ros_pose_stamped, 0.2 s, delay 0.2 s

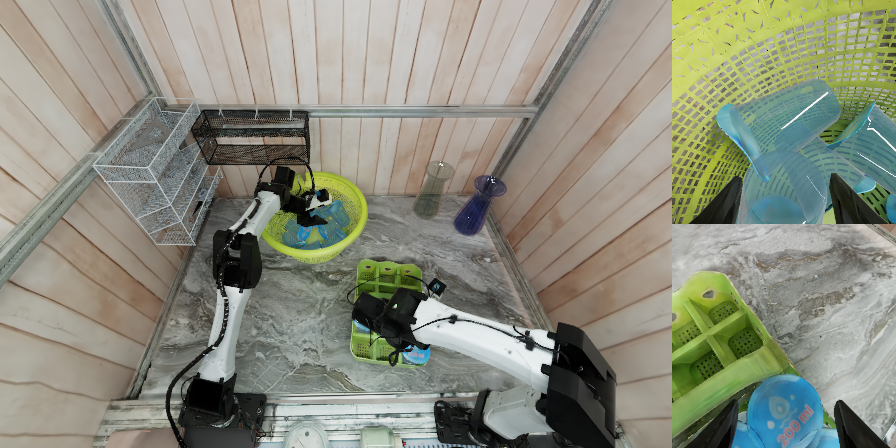R 210 -167 124, 46 -45 -76, -67 -74 3, 68. L 573 108 92, 23 -76 -61, -97 -11 -23, 62. Camera -51 28 799, 63 4 -77, 6 -100 0
right_pose: {position: {x: 0.2101, y: -0.1670, z: 0.1240}, orientation: {x: 0.877, y: -0.334, z: 0.316, w: 0.139}}
right_gripper: {position: 0.0677}
left_pose: {position: {x: 0.5732, y: 0.1080, z: 0.0921}, orientation: {x: 0.633, y: -0.634, z: 0.391, w: 0.211}}
left_gripper: {position: 0.0623}

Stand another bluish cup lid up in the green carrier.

right_pose: {position: {x: 0.2068, y: -0.1657, z: 0.1388}, orientation: {x: 0.876, y: -0.340, z: 0.317, w: 0.126}}
right_gripper: {position: 0.0667}
left_pose: {position: {x: 0.5748, y: 0.1085, z: 0.0907}, orientation: {x: 0.635, y: -0.634, z: 0.391, w: 0.205}}
left_gripper: {position: 0.0619}
